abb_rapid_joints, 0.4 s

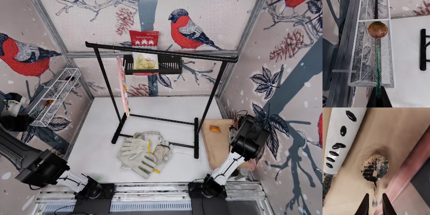R joints -40 115 76 -52 19 -51, 239 -577 32, -21 -24 -95, 20 -96 20, 21. L joints 63 90 121 -92 34 57, 223 530 386, 68 10 -73, 0 -99 -13, 6. Camera -128 -58 873, 65 0 -76, -1 -100 -1
T_ROB_R: MoveAbsJ [-39.9,114.6,76.4,-51.6,19.2,-50.7], vmax, fine, tool0;
T_ROB_R: g_MoveTo 20.6;
T_ROB_L: MoveAbsJ [62.7,90.2,120.8,-91.8,34.4,56.7], vmax, fine, tool0;
T_ROB_L: g_MoveTo 6.2;

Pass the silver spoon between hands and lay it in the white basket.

T_ROB_R: MoveAbsJ [-39.7,115.3,74.7,-49.0,19.0,-51.3], vmax, fine, tool0;
T_ROB_R: g_MoveTo 20.4;
T_ROB_L: MoveAbsJ [54.5,94.7,121.0,-82.4,31.8,51.4], vmax, fine, tool0;
T_ROB_L: g_MoveTo 0.0;
